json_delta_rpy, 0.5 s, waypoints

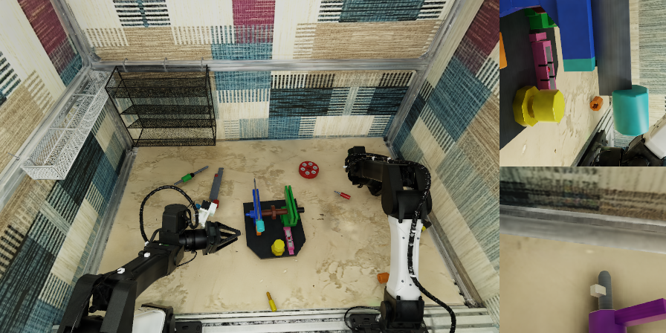R 479 -471 16, 14 -83 -53, -99 -14 -3, 51. L 229 110 131, 21 -93 -29, -8 -31 95, 33. Camera -147 70 872, 65 -2 -76, -4 -100 -1

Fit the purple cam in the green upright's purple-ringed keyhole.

{"right": {"position": {"x": -6.5, "y": -6.0, "z": -2.4}, "rotation": {"roll": -1.5, "pitch": 1.3, "yaw": -0.6}, "grip": 0.55}, "left": {"position": {"x": -0.3, "y": 0.0, "z": 0.0}, "rotation": {"roll": 0.0, "pitch": 0.0, "yaw": -0.1}, "grip": 0.36}}
